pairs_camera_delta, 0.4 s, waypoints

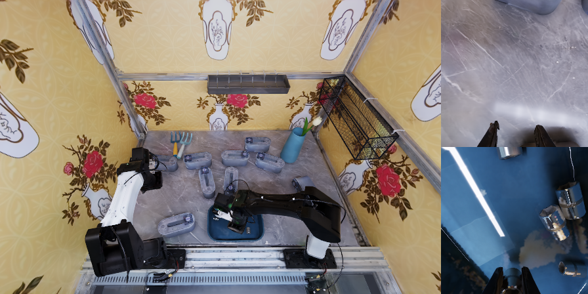R 76 347 813, 1 65 76, 40 -70 59, 19. L -295 170 826, -4 39 92, 98 -14 10, 35. Camera 886, -1 -64 -76

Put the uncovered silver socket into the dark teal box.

R: position x=+3 y=+11 z=+8 rotation rx=-0.1 ry=+0.8 rz=-0.7 grip=-19 | L: position x=+0 y=+0 z=+0 rotation rx=+0.1 ry=+0.0 rz=+0.0 grip=-1
